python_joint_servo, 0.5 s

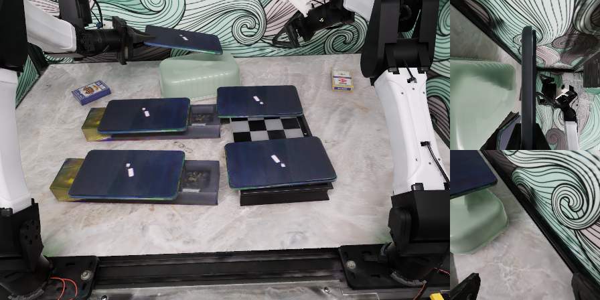R joints -1 152 143 -41 -46 -44, 629 -194 132, 47 71 -52, 85 -51 7, 90. L joints 0 128 89 15 55 -67, 568 167 152, 53 -82 -23, 8 -22 97, 10. Camera -218 -13 508, 71 -1 -70, -3 -100 -2
right.servo_j([-0.020, 2.647, 2.497, -0.717, -0.803, -0.770])
right.gripper.move(0.090)
left.servo_j([0.008, 2.241, 1.556, 0.266, 0.952, -1.169])
left.gripper.move(0.010)

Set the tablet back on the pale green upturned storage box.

left.servo_j([0.003, 2.243, 1.533, 0.305, 0.934, -1.158])
left.gripper.move(0.000)
